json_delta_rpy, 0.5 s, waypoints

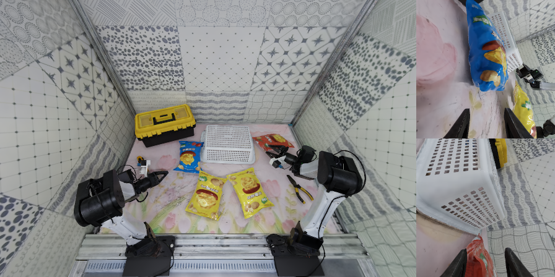R 451 -298 84, 62 77 -13, 30 -8 95, 44. L 312 292 59, 61 -75 -25, -22 -46 86, 43. Camera -41 61 799, 63 0 -78, 0 -100 0

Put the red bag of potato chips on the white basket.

{"right": {"position": {"x": 8.8, "y": 4.8, "z": -12.8}, "rotation": {"roll": -0.3, "pitch": 1.0, "yaw": -0.1}}, "left": {"position": {"x": -0.1, "y": -0.1, "z": -0.1}, "grip": 0.47}}
